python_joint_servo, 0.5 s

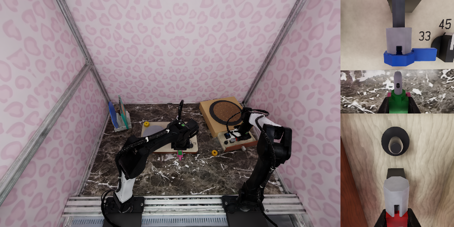R joints -13 115 82 -55 2 -114, 370 -391 45, 3 -3 -100, 98 20 2, 22. L joints -50 114 94 -65 -7 -48, 274 8 110, 14 -1 -99, -3 -100 1, 22. Camera -115 61 888, 65 0 -76, -1 -100 -1
right.servo_j([-0.222, 2.005, 1.437, -0.967, 0.030, -1.992])
right.gripper.move(0.022)
left.servo_j([-0.870, 1.982, 1.649, -1.133, -0.118, -0.832])
left.gripper.move(0.022)

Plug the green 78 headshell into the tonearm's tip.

right.servo_j([-0.219, 1.999, 1.437, -0.975, 0.021, -1.988])
right.gripper.move(0.019)
left.servo_j([-0.869, 1.986, 1.652, -1.112, -0.138, -0.837])
left.gripper.move(0.019)
